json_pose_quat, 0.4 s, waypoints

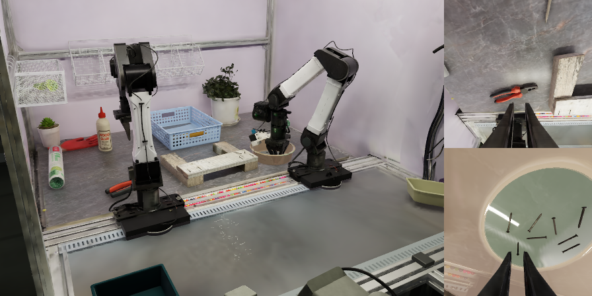R 139 -237 15, -2 -1 -100, 55 -83 0, 19. L 281 274 147, -1 0 -100, -3 -100 0, 20. Camera -931 530 587, 83 -41 -38, -44 -90 0
{"right": {"position": [0.139, -0.237, 0.015], "rotation": [0.003, 0.957, 0.290, -0.010], "gripper": 0.019}, "left": {"position": [0.281, 0.274, 0.147], "rotation": [0.001, -1.000, 0.013, 0.006], "gripper": 0.020}}

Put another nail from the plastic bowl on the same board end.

{"right": {"position": [0.142, -0.237, 0.013], "rotation": [0.000, 0.957, 0.289, -0.006], "gripper": 0.000}}
